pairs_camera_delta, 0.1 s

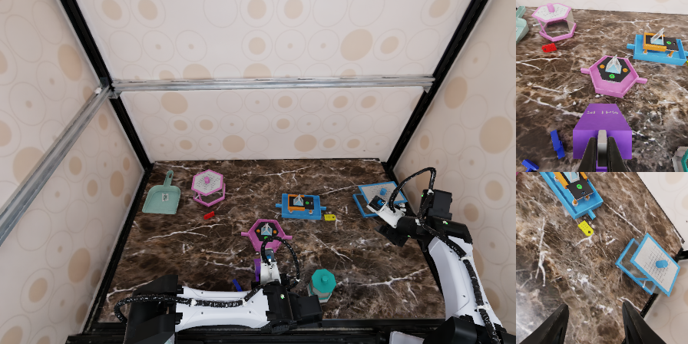R 388 157 812, -22 7 97, 63 -75 19, 51. L 26 289 760, -10 -25 96, 99 -10 8, 8. Camera 907, -1 -67 -74

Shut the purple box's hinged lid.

R: position x=+0 y=+0 z=+0 rotation rx=-0.1 ry=+0.1 rz=+0.1 grip=+1 | L: position x=+1 y=+7 z=+2 rotation rx=+4.6 ry=-1.4 rz=-0.1 grip=-7
